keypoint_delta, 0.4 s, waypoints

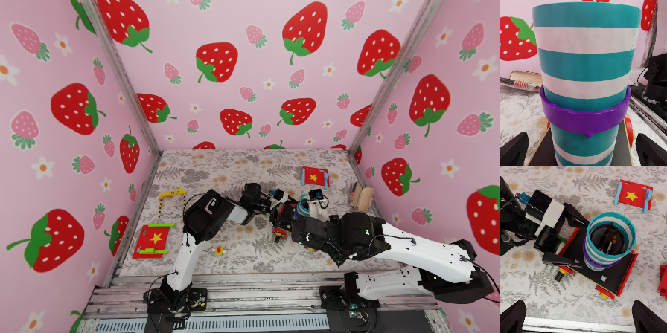R 193 592 297, -7 72 69, 99 -1 11, 96. L 186 737 414, 97 2 -24, -24 -1 -97, 95. Camera 863, 1 74 67, 100 -1 0

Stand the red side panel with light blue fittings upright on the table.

R500500500496500500505500501 L486488503496501492502498500
